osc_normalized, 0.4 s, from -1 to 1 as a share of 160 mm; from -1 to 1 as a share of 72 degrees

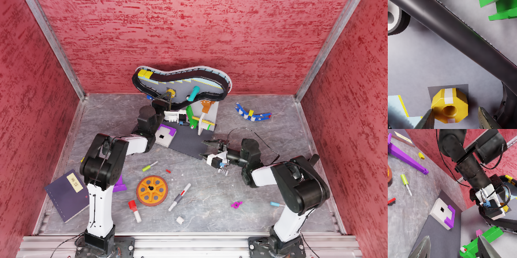R 333 -46 154, 36 93 -10, 62 -15 77, 51. L 561 103 194, 92 -38 0, 2 5 -100, 48. Camera -132 21 962, 57 -3 -82, -1 -100 3

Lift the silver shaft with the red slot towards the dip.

[0.000, 0.000, 0.000, 0.000, 0.000, 0.000, -0.13, -0.095, 0.102, -0.043, -0.129, 0.157, 0.026, -0.07]
